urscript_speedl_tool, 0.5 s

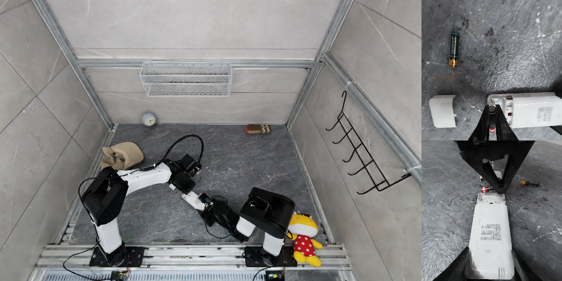R -33 878 329, -66 50 56, 64 -2 77, 53. L -107 855 411, 15 98 16, 77 -1 -64, 9. Camera 893, 1 77 64, 100 -1 0

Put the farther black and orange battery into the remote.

speedl(in_tool([0.000, 0.002, 0.000, 0.00, -0.01, 0.01]), a=5) # right
rq_move(146) # right
speedl(in_tool([0.000, -0.002, -0.001, 0.00, 0.00, 0.00]), a=5) # left
rq_move(247) # left
